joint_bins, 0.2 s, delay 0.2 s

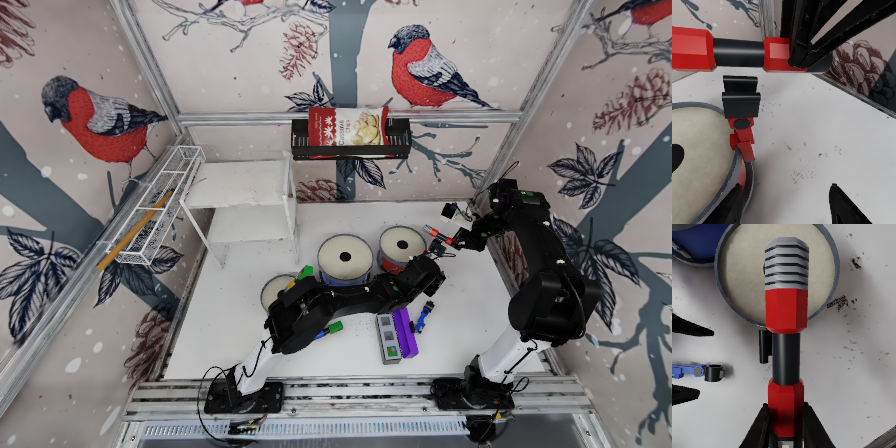R joints -10 99 98 -75 -22 -66, 365 -308 217, 25 35 -90, 84 -53 3, 22. L joints -65 125 93 6 -17 -8, 309 -236 162, 64 -64 -43, -71 -70 0, 56. Camera -124 59 879, 65 -1 -76, -1 -100 0

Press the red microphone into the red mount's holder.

128 128 128 128 127 127 0 128 128 128 128 128 128 152
